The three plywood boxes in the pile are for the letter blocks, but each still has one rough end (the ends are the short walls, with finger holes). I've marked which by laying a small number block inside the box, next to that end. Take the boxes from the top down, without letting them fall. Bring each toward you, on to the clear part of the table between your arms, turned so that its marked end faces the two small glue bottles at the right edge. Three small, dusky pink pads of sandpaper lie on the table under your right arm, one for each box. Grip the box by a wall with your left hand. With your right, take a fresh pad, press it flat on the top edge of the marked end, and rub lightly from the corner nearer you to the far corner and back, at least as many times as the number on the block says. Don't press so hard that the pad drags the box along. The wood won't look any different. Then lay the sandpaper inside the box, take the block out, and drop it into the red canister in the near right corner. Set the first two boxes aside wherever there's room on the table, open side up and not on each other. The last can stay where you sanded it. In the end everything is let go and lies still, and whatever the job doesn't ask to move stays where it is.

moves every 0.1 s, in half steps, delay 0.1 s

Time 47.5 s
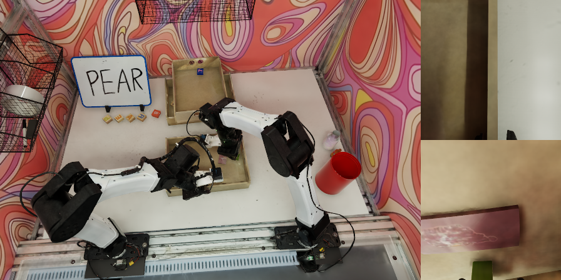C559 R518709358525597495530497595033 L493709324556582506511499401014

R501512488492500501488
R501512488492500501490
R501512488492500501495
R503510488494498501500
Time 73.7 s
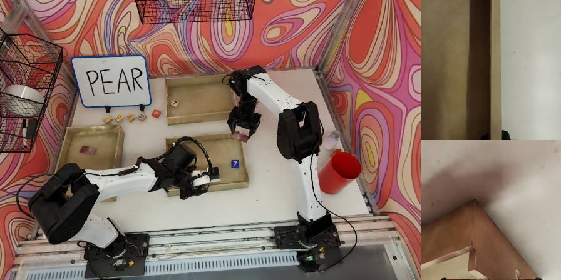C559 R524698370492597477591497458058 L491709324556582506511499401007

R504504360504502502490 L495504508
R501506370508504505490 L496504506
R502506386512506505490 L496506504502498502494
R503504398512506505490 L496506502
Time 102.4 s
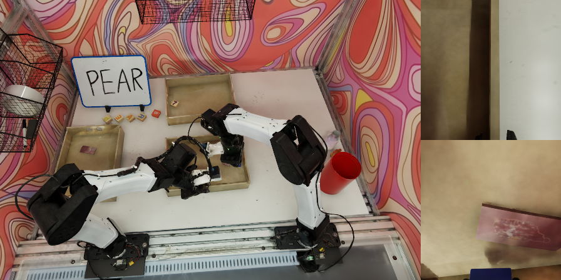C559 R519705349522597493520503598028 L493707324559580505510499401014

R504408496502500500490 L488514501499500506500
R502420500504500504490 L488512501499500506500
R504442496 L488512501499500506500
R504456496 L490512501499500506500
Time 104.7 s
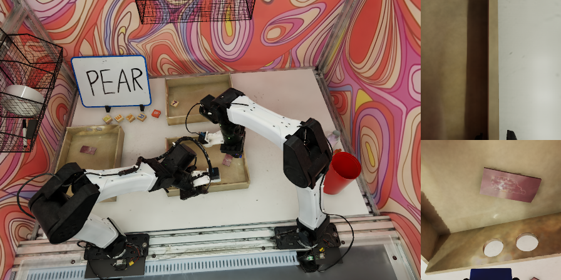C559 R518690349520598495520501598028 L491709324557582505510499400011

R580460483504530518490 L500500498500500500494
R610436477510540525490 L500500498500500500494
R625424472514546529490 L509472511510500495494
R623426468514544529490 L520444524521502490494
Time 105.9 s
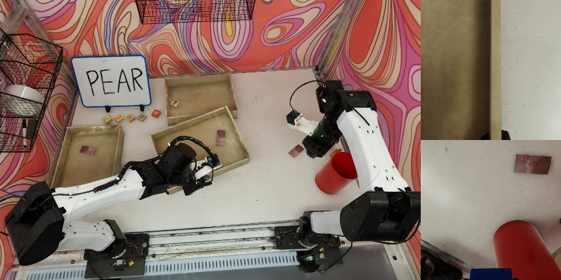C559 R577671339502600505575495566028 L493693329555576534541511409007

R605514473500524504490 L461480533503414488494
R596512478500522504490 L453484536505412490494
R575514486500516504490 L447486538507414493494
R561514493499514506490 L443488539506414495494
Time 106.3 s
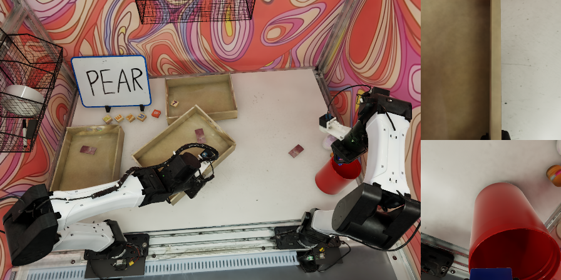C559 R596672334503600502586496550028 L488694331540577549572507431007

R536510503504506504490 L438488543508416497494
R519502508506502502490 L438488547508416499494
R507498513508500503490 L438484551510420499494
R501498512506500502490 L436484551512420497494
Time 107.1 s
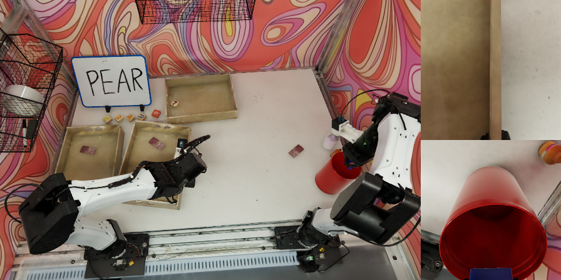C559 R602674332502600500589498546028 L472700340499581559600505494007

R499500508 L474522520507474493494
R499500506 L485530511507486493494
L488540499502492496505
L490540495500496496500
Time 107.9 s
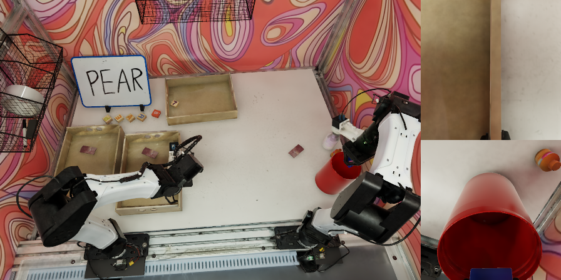C559 R602674333501600502589498546027 L468709341496583556600500507009

L478464498507496509521
L478440500513496509513
L486408505521496508514
L489390509528496506507
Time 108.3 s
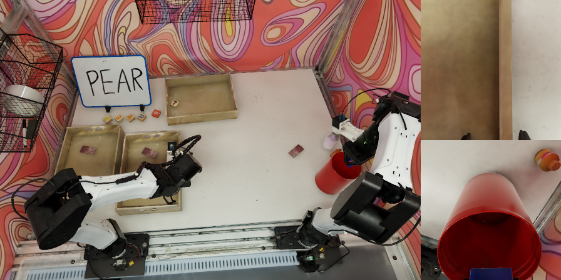C559 R602674333501600503589498546027 L466705340494582557600502508034

L496404506526498504500
L496424502522498502500
L492454499514496505500
L490472499510496505500
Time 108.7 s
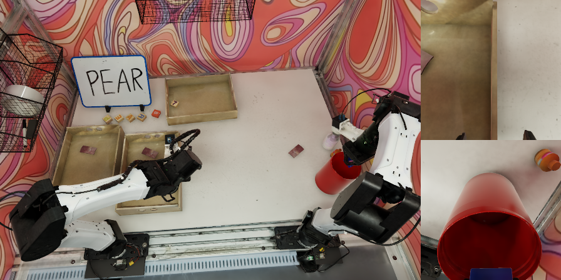C559 R602674333501600503589498546027 L467693342496576565600499508039

L492480501508496505500
L492484501506496502500
L492484501506496502500
L494482501506496502500
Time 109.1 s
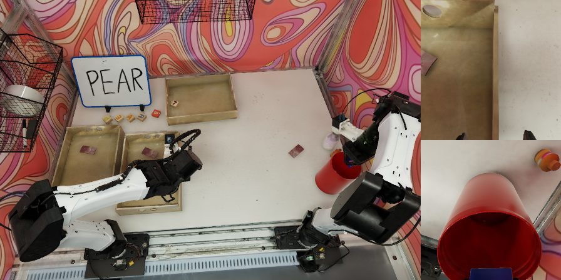C559 R602674333501600503589498546027 L467692341494575566600500508039

L496484502506498501500
L498486502
L498492500
hold
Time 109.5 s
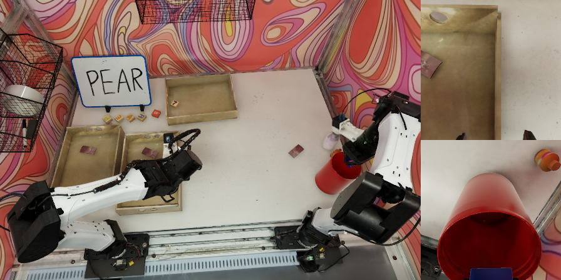C559 R602674333501600503589498546027 L466690342493573568600500509039

hold
hold
hold
R500500498500500500514 L500498524500504500500
L500494550500510500500
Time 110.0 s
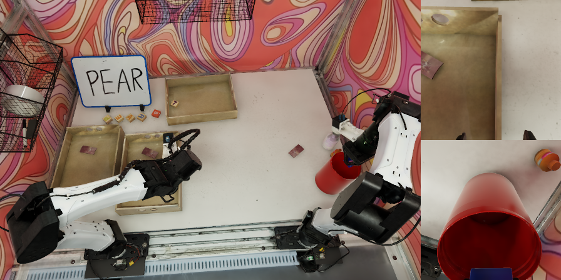C559 R602674333501600503589498546027 L466689342493573568600501509039

R500500500500500500532 L490488595502510500500
R500500500500502500520 L481484629502508500500
R487500515500500500510 L478484647502508500500
R475500532498498500500 L479484649500510498500
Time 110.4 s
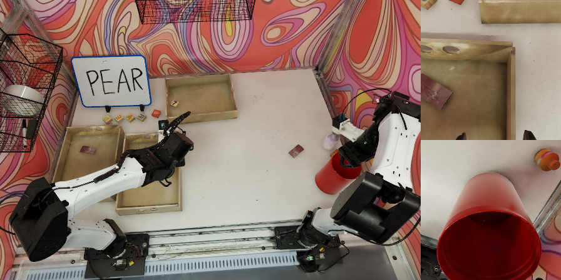C559 R603673333501600503589498545059 L461687356490573568599502512039

R455500560498494502500 L479484649500510498500
R439504583496490502500 L477484649502510498500
R432512595498488502500 L480492641502510496500
R430520598500488502500 L481500633502508496500
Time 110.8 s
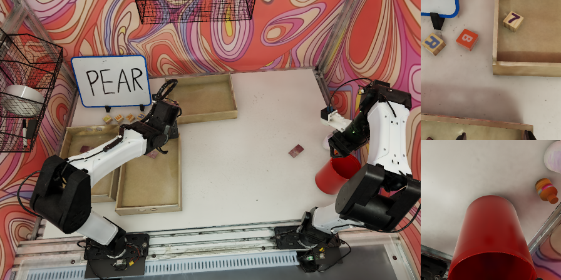C559 R595673344500600502585499553059 L454685379487572568599502516039

R433540599502490500514 L486512613500508496500
R433554601504490500514 L492522598498508496500
R441564585502490500520 L498526568498508496500
R450566574502492500513 L502526550498508496500
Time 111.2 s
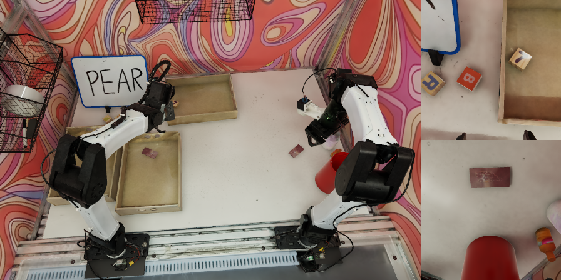C559 R584680358500600499579501561075 L450686396487573567599502517039

R468548549502496500507 L505520531500508496500
R477532530502498500500 L504512522502506496500
R489516515 L504508518502506496500
R491510507 L502506518502504496500
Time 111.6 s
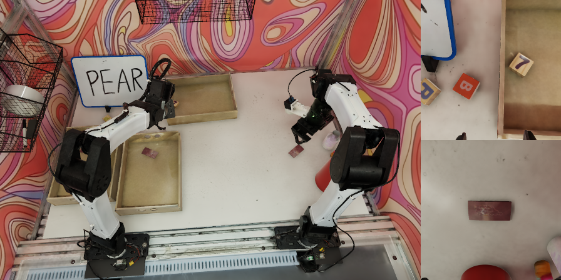C559 R579687365500600499576501565085 L450688398488574567599502516039

R494510503 L503508516502504496500
R494510501 L503506516502504496500
R492510501 L503506514
R492510501 L503504510
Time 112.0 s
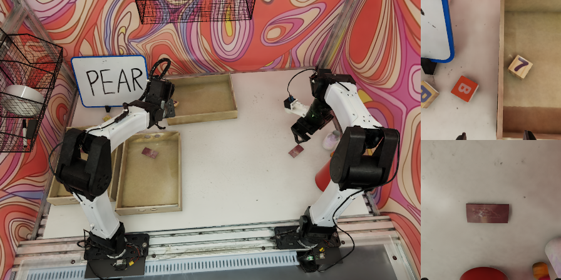C559 R579687366500600500576500565085 L450688400489573567599502515039

R494510499 L503500506
R496508498 L502498502
R498506498
R498504496
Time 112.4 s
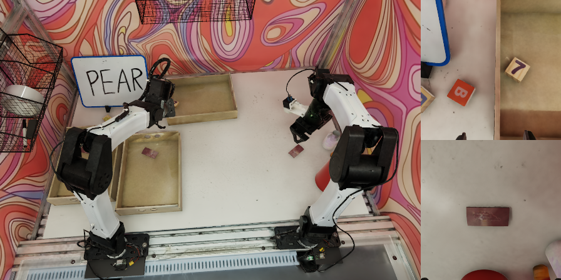C559 R578688366500600500577500564085 L450689401490573568599500514039

R498504496
R498502496
hold
hold
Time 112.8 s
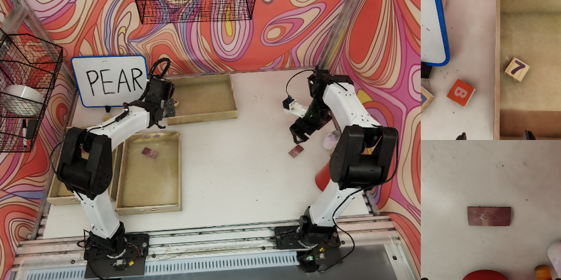C559 R578688366500600499577500564085 L450689401490573568599500514039

hold
R504522502497502494500 L499518506490502499500
R505542506493504487500 L501536512482504498500
R505576506488504481500 L501556530474506498500
R507598507482504476500 L499576534468506499500
R510598505484504479500 L499578534472506500500
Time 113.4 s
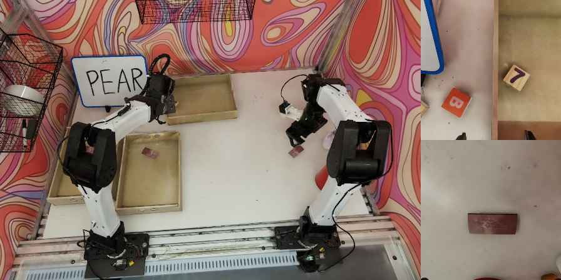C559 R577696365503600493577502564085 L450692406492576564599499513039

R511588509488502481500 L500572526478504498500
R511564509495502486500 L501564512486504499500
R511550509501500488500 L501556508492504499500
R510534505503500492500 L502550504494504501500
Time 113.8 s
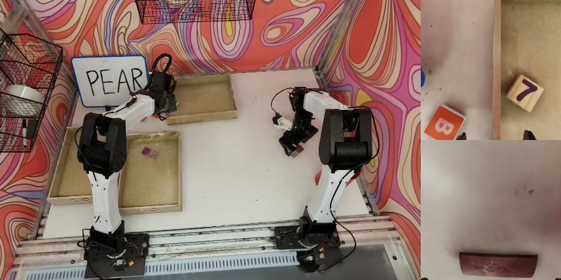C559 R576711365509598483578504563085 L449702412493582557599500512039

R510526503501500494500 L502544504
R510514503501500494493 L502532500496502500486
R510506501499500494493 L502520498496500500486
R510506501499500494490 L500514496496500500481
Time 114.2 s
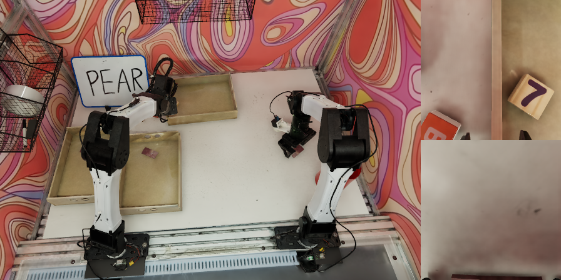C559 R577714365510598484578502563081 L449706413493582556599500511029

R508504497498500496494 L500514496496500500488
R506504497 L500514496496500500493
R506504495 L500514496
R506504495 L500512496
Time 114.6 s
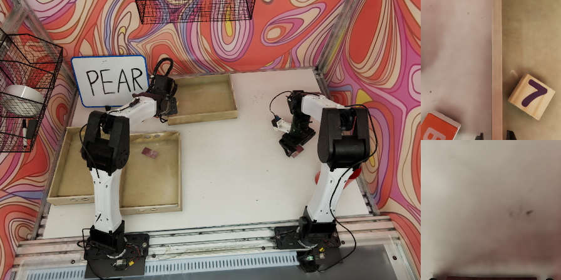C559 R577714365511598485578501563073 L449707413493583556599501511014

R504504494 L500506496
R504504494496500498494 L502500498500500498486
R504504494496500498494 L502498500502500498486
R503502492496500500460 L513472517511500487495
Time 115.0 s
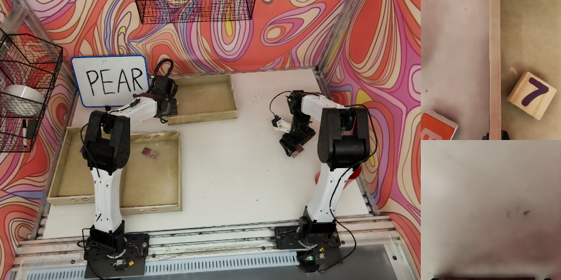C559 R577714366512598485578500563069 L450708413494583555599500511006

R501502492496500500460 L523444532520500478495
R501494486492500499460 L536382551537500463495
R500486480490500499460 L546318570555502448495
R500450478490502501460 L542292554552500454495
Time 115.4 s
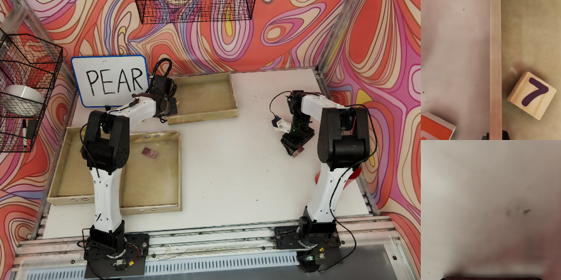C559 R577714366512598485578500563058 L450708414498583556599495511006

R498416474488504501490 L533268533547500464495
R495392486496522504490 L527256508542500473495
R494380503510538505490 L524264482534500479495
R492384503517562507490 L526306458521508484495
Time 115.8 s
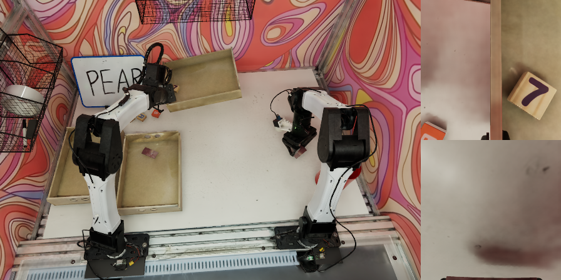C559 R577708362512596476580505560058 L452687416506575566598483510006

R490390499519578510490 L529344440513516489495
R492396497521588510490 L537396437508540495495
R490400497523592510490 L547430438508562503495
R490402497525594508490 L557456445510580505495
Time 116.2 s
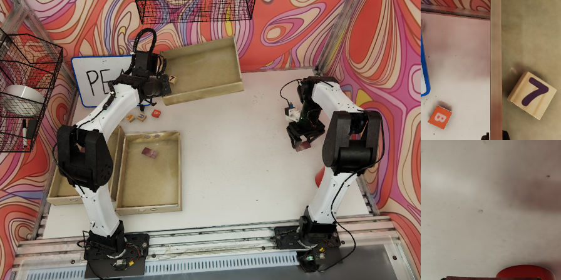C559 R577697361503597478596504529058 L453671409512574566598482503006

R490400499528594506490 L561474445510590505495
R492398501530592505490 L563480447508592503495
R494400503530590505490 L564478449508592501495
R496406504528578502490 L579480448506592497495
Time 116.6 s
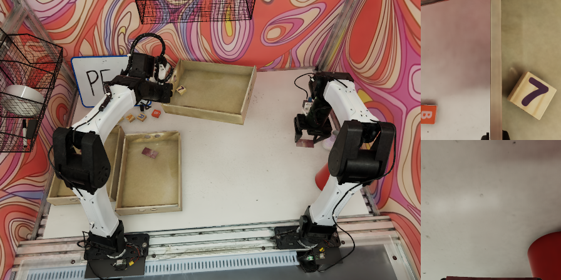C559 R577687359494599486599504486058 L459674402531578554593486466006

R498414506528566502490 L590482451504592494495
R497432508524544502490 L601486448503592492495
R497444510522526502490 L607492441499592492495
R499452512520514502490 L621492426497592490495
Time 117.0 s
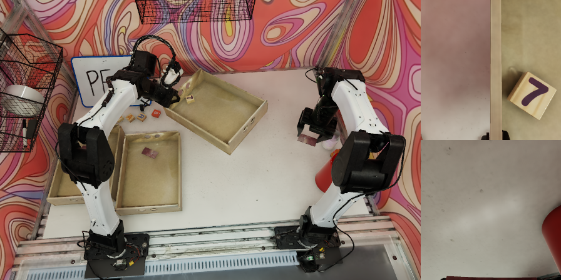C559 R577680358492599493591504458058 L467676398547580537573489433006

R499456514520508502490 L630490415493592487495
R499456516522504500490 L636488411493590487495
R499456516522504500490 L638484411495586486495
R499456516522502500490 L625500422501574484495
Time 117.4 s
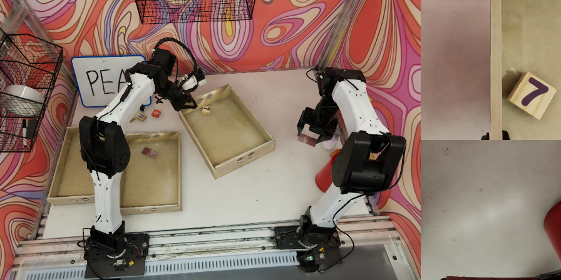C559 R577680358492599493589504455058 L484678392556582515540490409006

R499462516520502500490 L610516429503562484495
R499478512512500501490 L571552440505540484495
R499496508 L542580453505524484495
R499504506 L515596459505512488495
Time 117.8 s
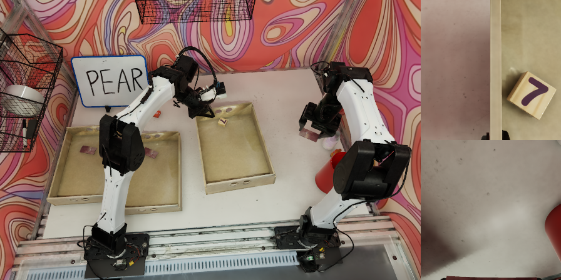C559 R577674359492600502589508455058 L498687384558581501514492401006

R502506504 L508568473513508489495
R502506504 L508528495525506490495
R502504502 L507508507529504492495
R502504502 L506494504522504496508
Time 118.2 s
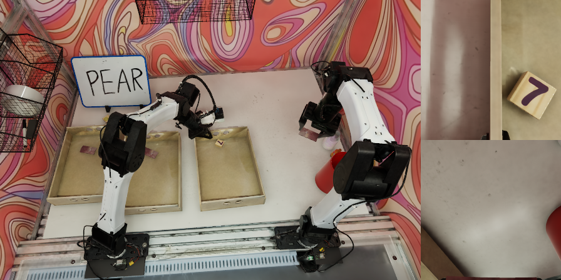C559 R577674359491600503589509455058 L495708378556583498511491401006

R500504500 L502506498516504499500
R500504500 L501498492508504501509
L499492484
L502470482498502498522
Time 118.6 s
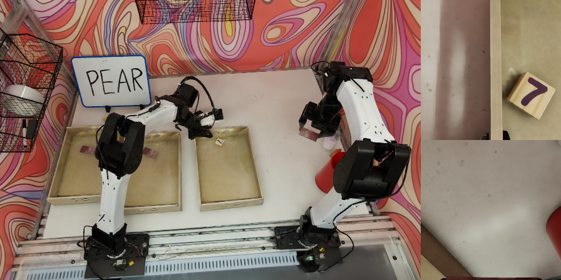C559 R577674360491600502589509454058 L495708379557582504510498400006

L502450480499502492522
L505412490501496484524
L510372501506492474512
L507362489510466471507
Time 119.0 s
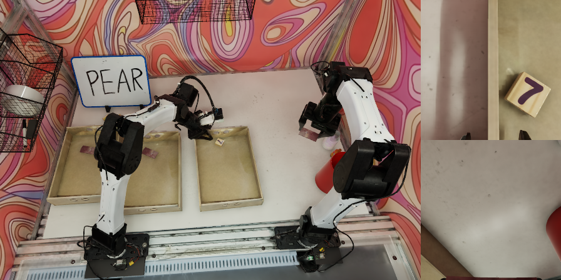C559 R577674360491600502589509454058 L495705379558581504510498401035

L498370476512440471500
L482410428508410477500
L474442407505388482500
L472468385505376486500
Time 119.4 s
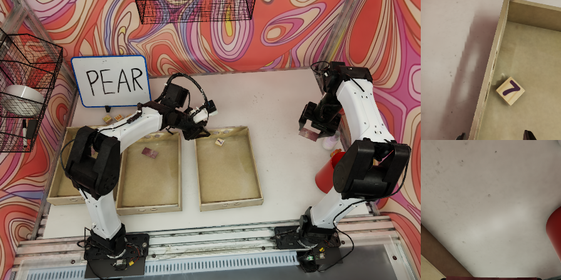C559 R577674360491600502589509455058 L491691371560576525538500408039

L463474387507370489500
L449476389513364489500
L433480390515362489500
L429480384517366489500
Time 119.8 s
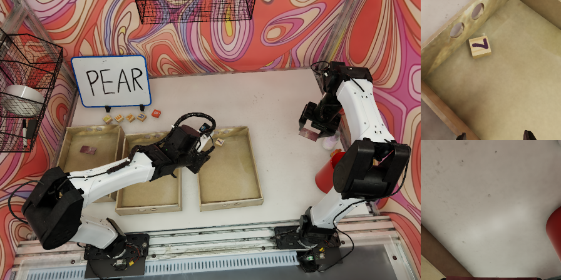C559 R577674360491600502589509455058 L490690346539576552579501439039

L422484379517370493500
L432492398514386497500
L451488416514400497500
L467500461512430499500
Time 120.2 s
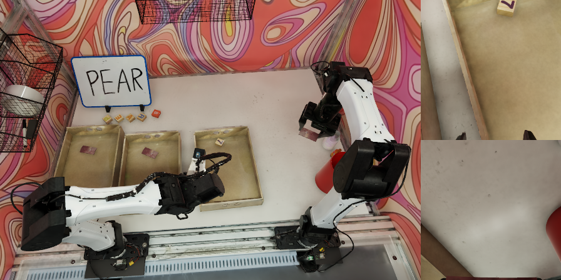C559 R577674360491600502589509455058 L489689326510574566599500484039

L468514497510454501500
L458514525508472503500
L464508527508484505500
L470502518507492507500
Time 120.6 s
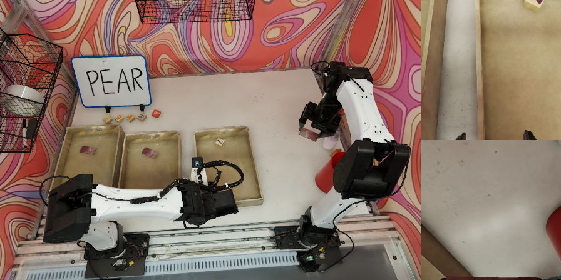C559 R577674360491600502589509455058 L488691323497574568600498506039

L475502510507496509500
L478502504507498509500
L476502504507498509500
L476502504507498509500
L476502504507498509500
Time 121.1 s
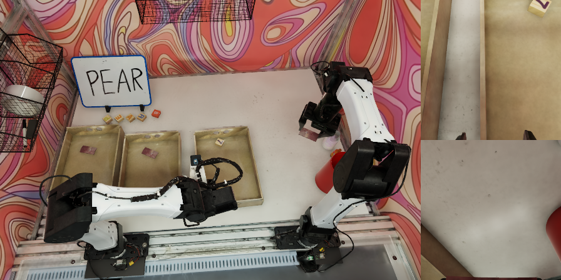C559 R577674360491600502589509455058 L488691324496573568600498508039

L480500502505498508500
L486498501504498504500
L490496501
L494498499
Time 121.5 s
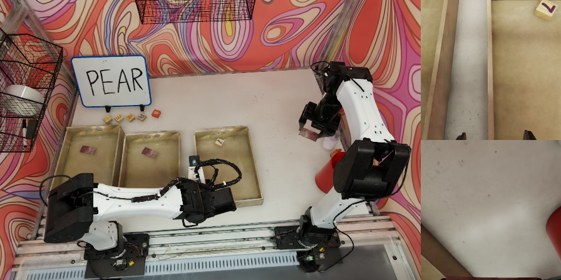C559 R577674360491600502589509455058 L486692325494571570600500509039

L496498498
hold
hold
hold
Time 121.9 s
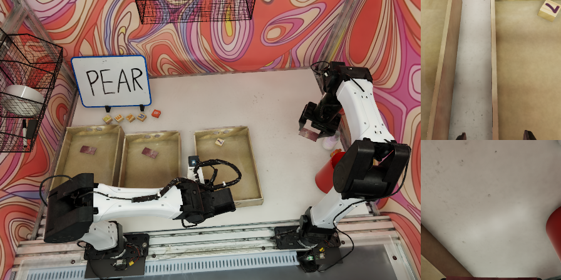C559 R577674360491600502589509455058 L485692325492571570600502509039

hold
hold
hold
hold
hold
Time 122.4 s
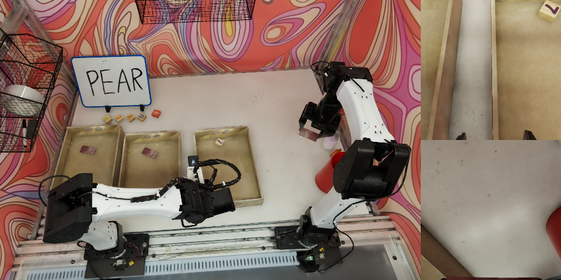C559 R577674360491600502589509455058 L485692325493571570600501509039

hold
L505512506492504499500
L513524515484506497500
L511538531476506496500
L512550545472504494500
L510558543476504496500
L513562537480504496500
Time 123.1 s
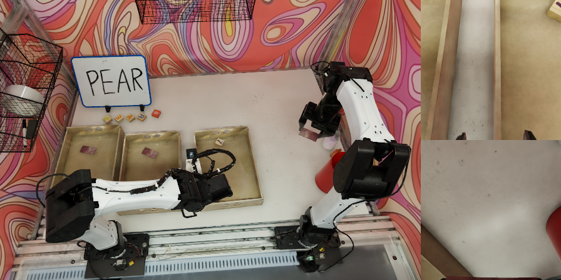C559 R577674360491600502589509455058 L483695331493577564599500512039

L514564525486506499500
L514558519492506497500
L513554515494506499500
L511552513496506500500
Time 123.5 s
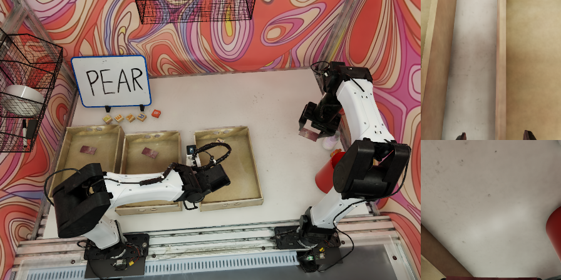C559 R577674360491600502589509455058 L483702335492580559599501512039

L509542509496504500493
L508532505496504500493
L508522503496504500486
L508518503496504500490
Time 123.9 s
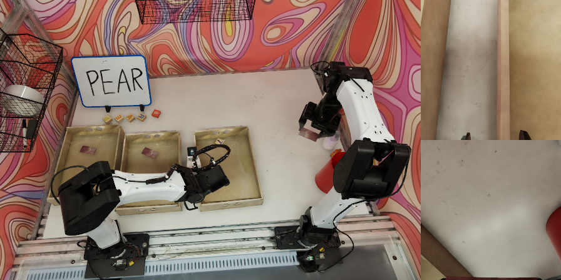C559 R577674360491600502589509455058 L483706336492580559599501512030

L506520502496504502484
L504520502496502502489
L504518500494502501494
L504516500
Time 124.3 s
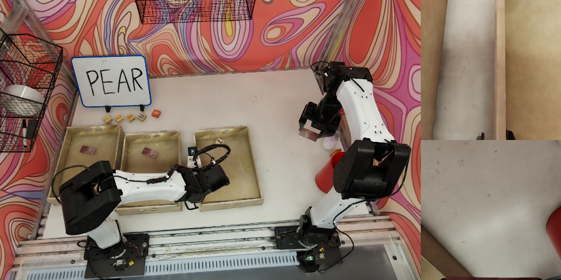C559 R577674360491600502589509455058 L483707336492580559599501511013

L504508500
L504504500
L504500500500500500487
L502498502502500498487
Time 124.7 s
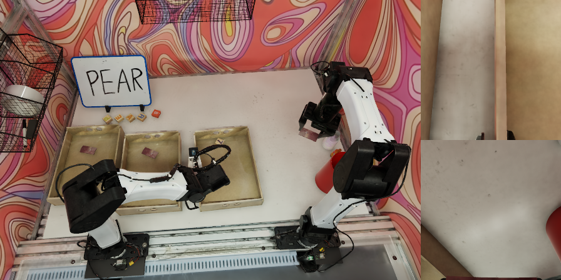C559 R577674360491600502589509455058 L483709336493582557599502511009

L504488504504498496495
L507478509507498493495
L524442520514498481495
L542406532521496468495
L558376547525510460495
L575354563530524452495
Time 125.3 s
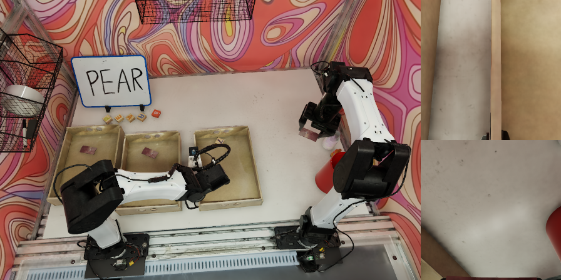C559 R577674360491600502589509455058 L484707337495581558600500509006

L578364577530548458495
L577382583529566468495
L579404583526580478495
L582420577525586484495
